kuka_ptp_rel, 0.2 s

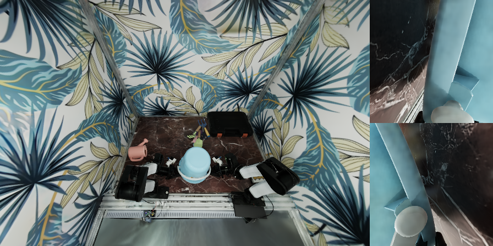R joints 30 87 12 28 -55 57, 140 -64 45, -8 90 -43, -14 -44 -89, 9. L joints -4 72 10 -20 70 -15, 110 138 61, -3 -94 -35, 14 -35 93, 11. Camera -133 90 914, 64 4 -77, 6 -100 0

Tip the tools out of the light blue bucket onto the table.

R: PTP_REL {A1 1.01, A2 0.94, A3 -1.00, A4 2.59, A5 0.44, A6 1.30}
R: GRIP(6.4)
L: PTP_REL {A1 0.00, A2 0.10, A3 -0.94, A4 0.06, A5 -0.06, A6 0.44}
L: GRIP(5.8)
